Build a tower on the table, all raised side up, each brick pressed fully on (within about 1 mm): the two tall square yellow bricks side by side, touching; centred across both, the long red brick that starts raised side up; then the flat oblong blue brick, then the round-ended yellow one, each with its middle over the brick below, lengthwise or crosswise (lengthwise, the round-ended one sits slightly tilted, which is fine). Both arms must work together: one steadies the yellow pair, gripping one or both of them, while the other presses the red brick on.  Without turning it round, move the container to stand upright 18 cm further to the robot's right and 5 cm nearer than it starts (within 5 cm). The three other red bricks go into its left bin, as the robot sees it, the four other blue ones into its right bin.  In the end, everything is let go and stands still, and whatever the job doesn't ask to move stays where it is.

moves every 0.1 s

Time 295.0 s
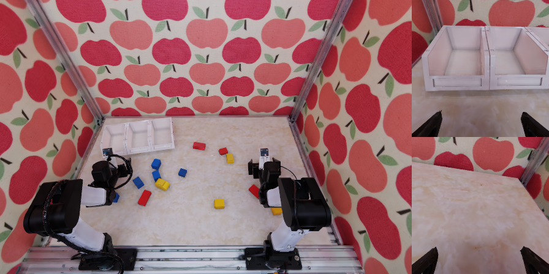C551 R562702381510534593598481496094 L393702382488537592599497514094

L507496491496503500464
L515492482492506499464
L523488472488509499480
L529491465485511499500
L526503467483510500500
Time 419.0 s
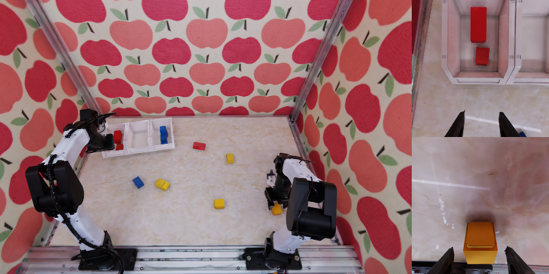C551 R570711328503597475599501513058 L383689390492591540599502517041

R500510502
R500508502
R500507501
R500507500
R500505500
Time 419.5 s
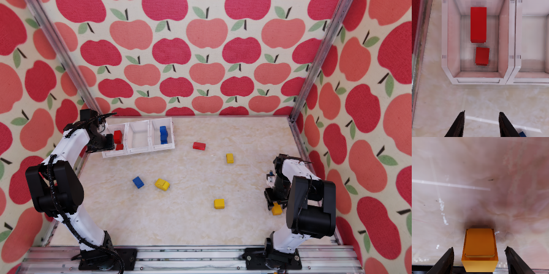C551 R570713329503597475599501513058 L383689390492591540599502517041

R500503501
R500501501500500500460
R500500500500500500460
R500500500500500500476
R500500499500500500486
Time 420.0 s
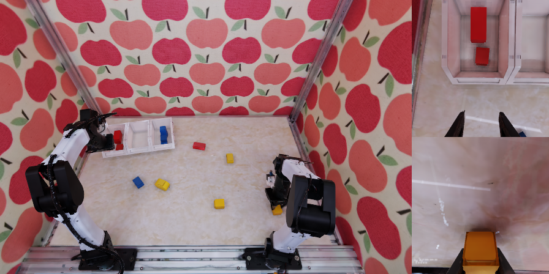C551 R570714329503597475599501513031 L383689390492591540599502517041

R500500499500500500486
R500500499500500500486
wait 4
R498489500502499499490
R495478501504498498490
R487473504512495497490
R480471507518493496490
R474476509522493496490
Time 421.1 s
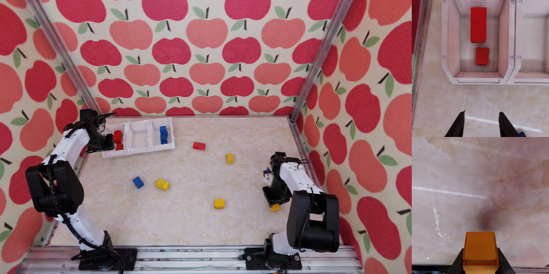C551 R566707330507599488598496520031 L383689390492591540599502517041

R472482510523493497490
R471486515524494498490
R471486521526495499490
R469486525528495501490
R468486527529495502490
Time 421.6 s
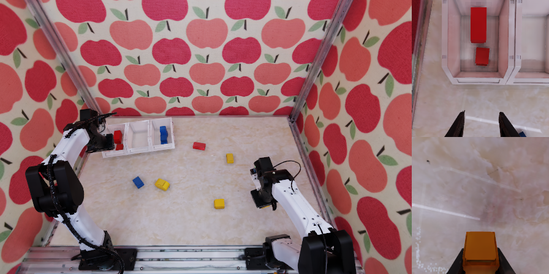C551 R553703331507598517594487531031 L383689390492591540599502517041

R466485529529495504490
R464484531530496505490
R462483534531495507490
R461482535531495508490
R459480536531495511490
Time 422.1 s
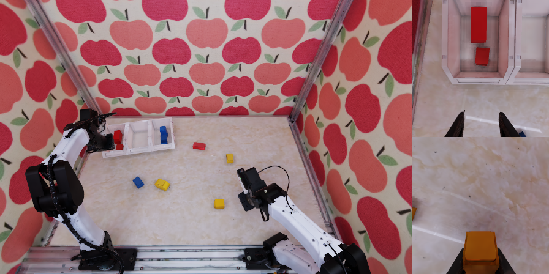C551 R539702336499590544590482539031 L383689390492591540599502517041

R456477538531494512490
R453475537531493515490
R451473537531492516490
R449471536530491519490
R447469535530489520490
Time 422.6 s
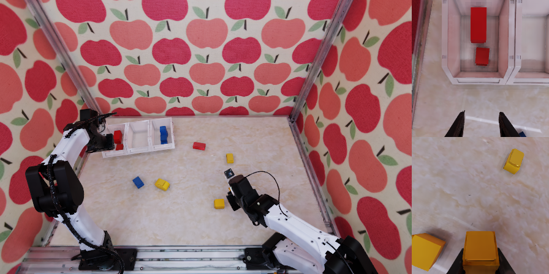C551 R525702342481574564587482546031 L383689390492591540599502517041

R446468532529488521490
R444467529528486522490
R442465525527484524490
R441463522526482526490
R441461518525481527490
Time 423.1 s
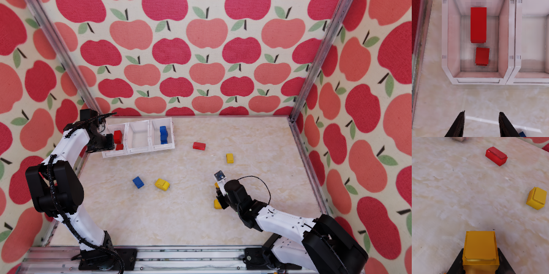C551 R510704348459556572581486557031 L383689390492591540599502517041

R441459514525480529490
R441458510524479530490
R443457507523478531490
R443455504522478532490
R444454501522477533490
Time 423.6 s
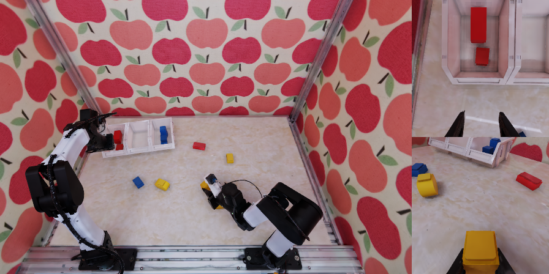C551 R495707349434537565569496572031 L383689390492591540599502517041

R443459500518482525490
R441461500514487519490
R440466500510492513490
R458474502507496509490
R471491506503500505490
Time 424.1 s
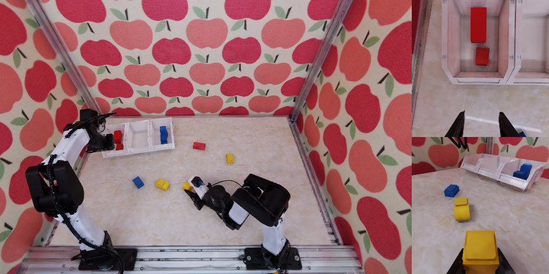C551 R477703346421523556557498582031 L383689390492591540599502517041

R478501508501502502490
R477506509499502500490
R477503507
R483495507501502503490
R488497507502502503490
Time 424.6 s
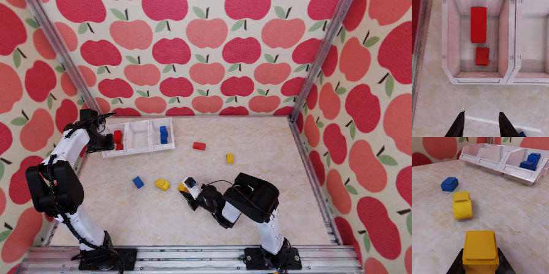C551 R471709347423529556558498581031 L383689390492591540599502517041

R490497506502501504490
R489497506502501505490
R488494506503501506490
R488491506504500506490
R490494505503500505490
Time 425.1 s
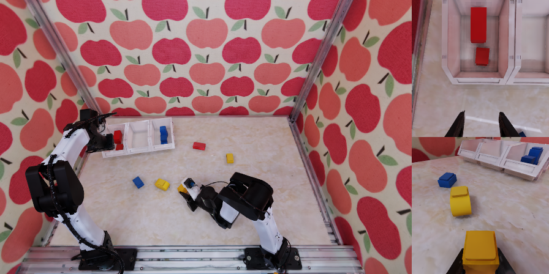C551 R471712348423530557559499581031 L383689390492591540599502517041

R491497504503500505490
R492498503503500504490
R493498503502500503490
R494497502
R494498502
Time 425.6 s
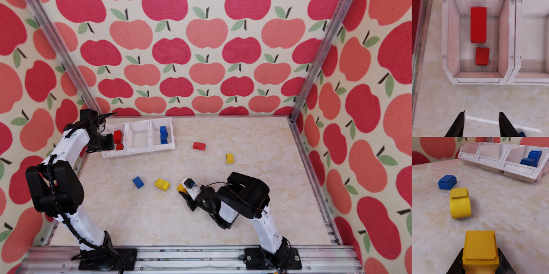C551 R470712348423527557559499581031 L383689390492591540599502517041

R494498502
R494498502501500502528
R495498502501500502528
R496497501501500502520
R496492502502500503500
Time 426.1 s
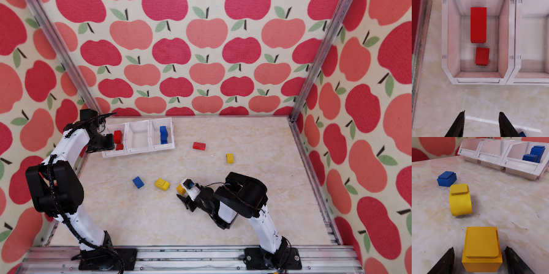C551 R469714348423529557559498581058 L383689390492591540599502517041

R497490502502500503500
R498492502502500503500
R499492501502500503500
R499493501
R499494501
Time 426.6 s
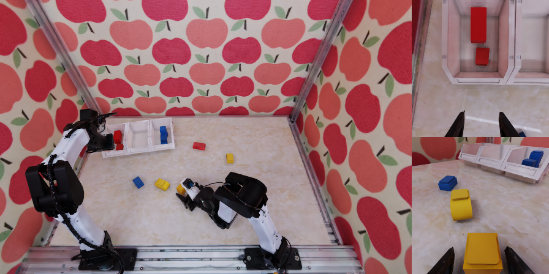C551 R469712349422526557559499581058 L383689390492591540599502517041

R500497501
hold
hold
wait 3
R505494497
R509487493
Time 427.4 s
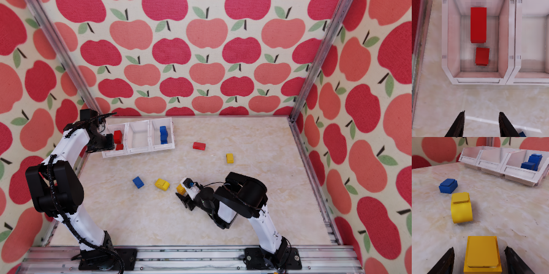C551 R469711348422525557559499581058 L383689390492591540599502517041

R513480489
R515476488
R519474502498499492500
R522477514497497485500
R523485527496495480500
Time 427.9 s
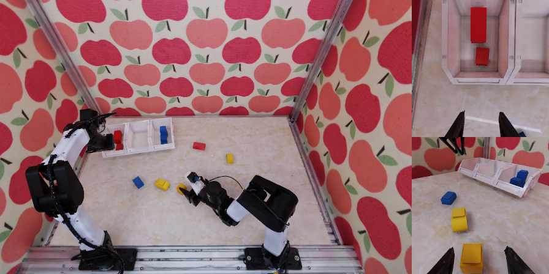C551 R475696351423523559560496580058 L383689390492591540599502517041

R518497532495492477500
R514512528491489474500
R513520524489487474500
R513516524489487477500
R512513525490486479500
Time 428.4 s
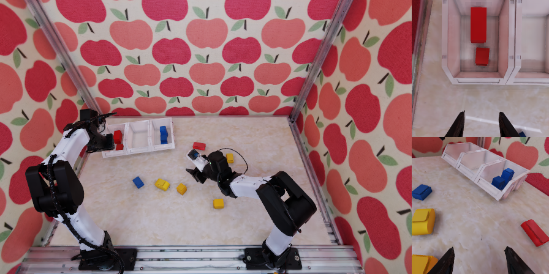C551 R480691370427542555554485583058 L383689390492591540599502517041

R508517513491488483500
R508523512489488484500
R509523514488488485500
R509518525488487485500
R509512518491490489500
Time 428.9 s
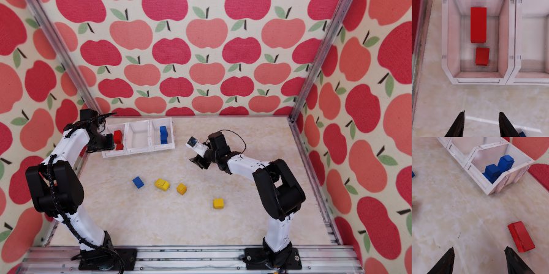C551 R483692385431556546544482588058 L383689390492591540599502517041

R509513515490489489500
R508518514488488489500
R507518524487487489500
R509516514488490492500
R511519511487489493500
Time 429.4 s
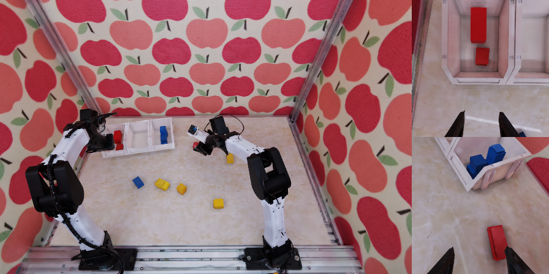C551 R485694399434566537535483592058 L383689390492591540599502517041

R508521508486488494500
R506521515486488494500
R507520510487490495500
R508520501487491496500
R506519494487492497500
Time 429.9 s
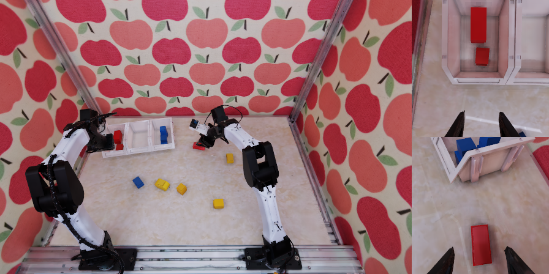C551 R487699410436572527527488596058 L383689390492591540599502517041

R504518493488492498500
R503516492489493499500
R504514492490494499500
R504512491490495500500
R503511492491495500500
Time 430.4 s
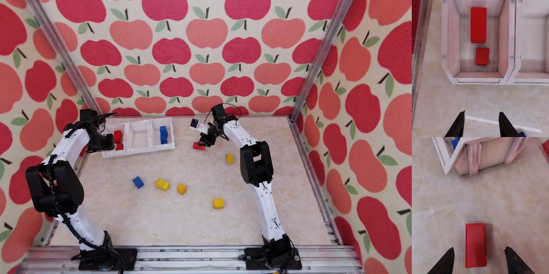C551 R488702413437575521522492597058 L383689390492591540599502517041

R503512493491495500500
R502512492491496500500
R502510489491496501500
R502508486491497501500
R501506487492497501500
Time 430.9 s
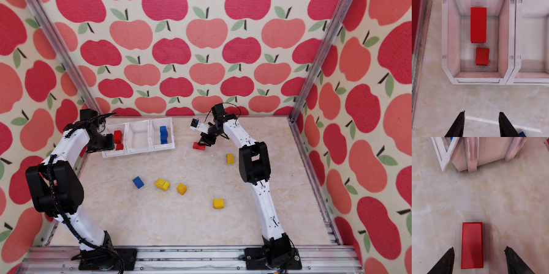C551 R488704414437576518521494598058 L383689390492591540599502517041

R501505488493497501500
R501505489494497501500
R502506490494498501500
R501504492496499501500
R500503495
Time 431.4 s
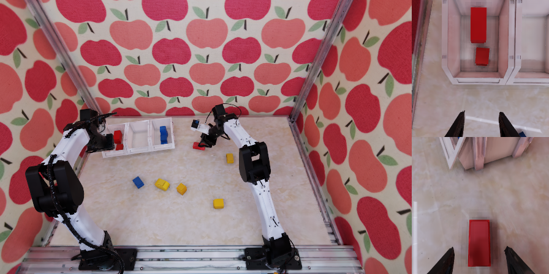C551 R489705412436576513519499598058 L383689390492591540599502517041

R500501498
R500502498
R500502498
R500502499
hold
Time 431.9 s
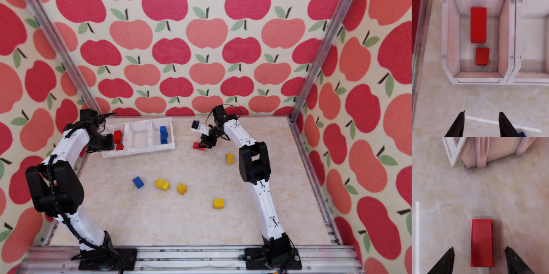C551 R489706411436576512519500598058 L383689390492591540599502517041

R500498501
R500498501
R500498501
R499496502
R499495503
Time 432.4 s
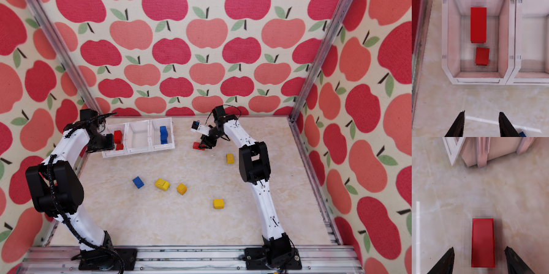C551 R489706411436576512519501598058 L383689390492591540599502517041

R500495502
R500496502
R500496502
R497504502
R495510502
R494515502
R496518501
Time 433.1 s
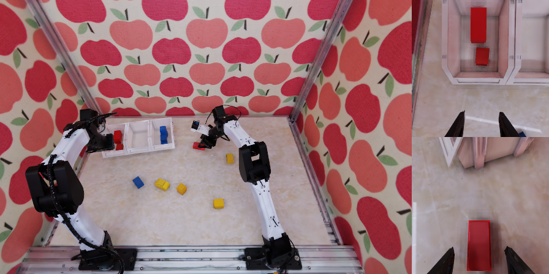C551 R488707412435575514519498598058 L383689390492591540599502517041

R495519500
R494520500
R494522499
R494525498497500498500
R494527498497500498500
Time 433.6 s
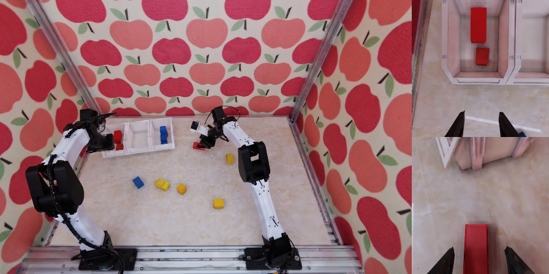C551 R487708413435574515519497598058 L383689390492591540599502517041

R494527498497500498500
R495524498497500498500
R497521498497500498500
R498519498497501498500
R498517498497501498500
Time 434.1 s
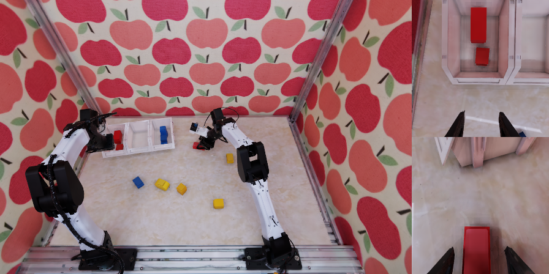C551 R486711413434574514518497598058 L383689390492591540599502517041

R498516498497501498500
R498516497497501498500
R499515498497500498500
R499509499498500498460
R500504500499500499460
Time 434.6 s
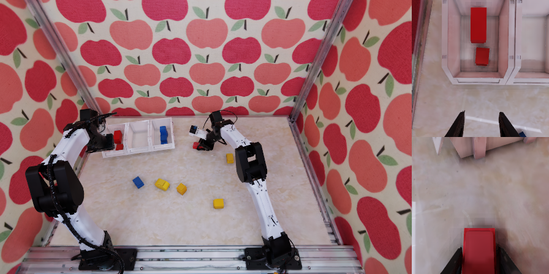C551 R486716413436576512519500598035 L383689390492591540599502517041

R501497500500500500476
R501496500500500500486
R500496500500500500486
R500496500500500500486
R500496500
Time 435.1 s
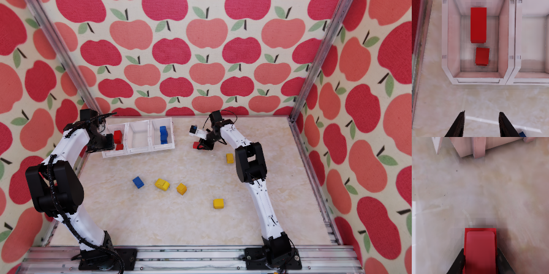C551 R486716413436576512519500598031 L383689390492591540599502517041

R500497500
R500498500
R500498500
R500498500
R500498500
R500498500
hold
R500498500
R500498500
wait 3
R498484498502502501490
R496469495503504501490
R487463486506509502490
R477459481510512504490
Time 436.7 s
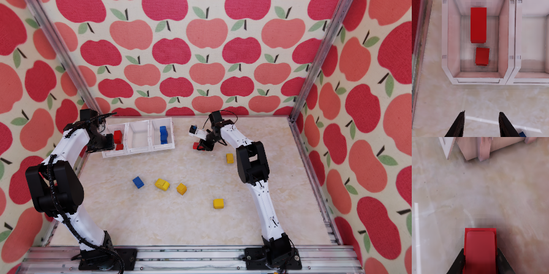C551 R485712408437577514523501597031 L383689390492591540599502517041

R470464477512515505490
R466475481512517505490
R468485486510519505490
R470491487508521506490
R480491497507517505490
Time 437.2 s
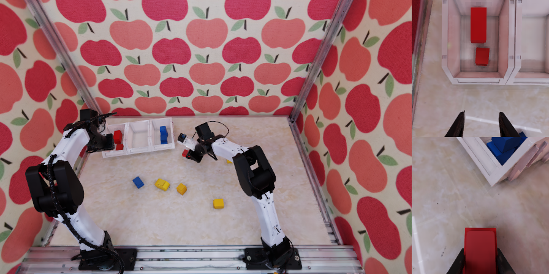C551 R473708392439575527538497593031 L383689390492591540599502517041

R480491496505518504490
R479491494503519504490
R479495487501520503490
R482495490501515503490
R485496493501515502490
